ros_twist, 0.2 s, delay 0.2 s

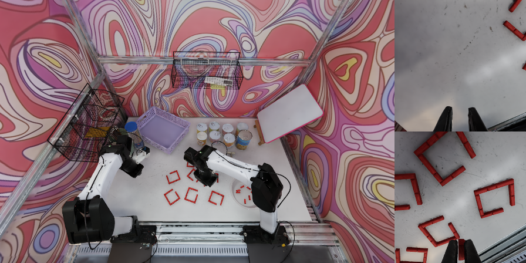R 208 -32 103, -6 -7 -100, -65 -75 9, 6. L 252 312 132, 13 -7 -99, -52 -85 0, 19. Camera -101 17 896, 63 0 -78, 0 -100 1

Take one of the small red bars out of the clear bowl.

right_twist: {linear: {x: 0.019, y: 0.116, z: -0.057}, angular: {x: -0.02, y: 0.00, z: 0.49}}
right_gripper: {position: 0.000}
left_twist: {linear: {x: 0.000, y: 0.000, z: 0.000}, angular: {x: 0.00, y: 0.00, z: 0.00}}
left_gripper: {position: 0.019}
